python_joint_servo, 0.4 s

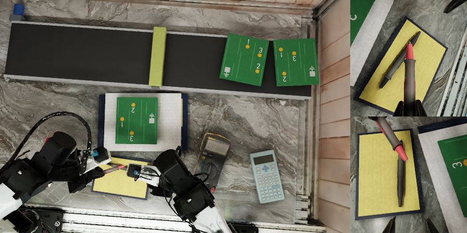R joints 40 73 38 -23 -23 -32, 185 -63 95, 11 61 -78, 98 -19 -1, 32. L joints -34 76 44 -39 31 19, 171 83 100, -7 -58 -81, -84 -40 36, 12. Camera 252 -144 981, 11 2 -99, 7 -100 -1
right.servo_j([0.699, 1.279, 0.663, -0.401, -0.398, -0.566])
right.gripper.move(0.032)
left.servo_j([-0.591, 1.328, 0.772, -0.686, 0.547, 0.340])
left.gripper.move(0.012)

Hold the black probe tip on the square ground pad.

left.servo_j([-0.567, 1.361, 0.887, -0.793, 0.502, -0.039])
left.gripper.move(0.000)
